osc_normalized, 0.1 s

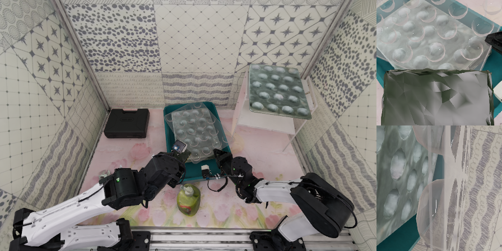R 336 -76 142, 87 43 -24, 15 23 96, 7. L 202 95 304, 77 -36 -53, -52 -83 -19, 51. Camera -119 55 884, 64 0 -77, 0 -100 0

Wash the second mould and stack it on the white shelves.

[-0.026, -0.048, 0.020, -0.006, -0.067, 0.075, 1.00, 0.022, -0.042, 0.006, 0.004, 0.001, -0.007, 0.00]
